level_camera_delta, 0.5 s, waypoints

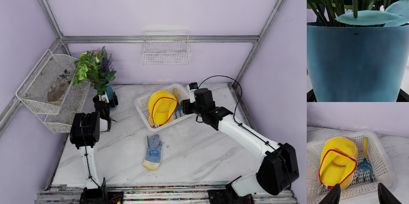R 178 656 539, -25 57 78, 96 7 26, 60. L -297 757 687, -10 2 99, 99 0 10, 93. Camera 877, 0 77 64, 100 0 0

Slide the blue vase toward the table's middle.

R500500500500500500501 L501495500500500500472
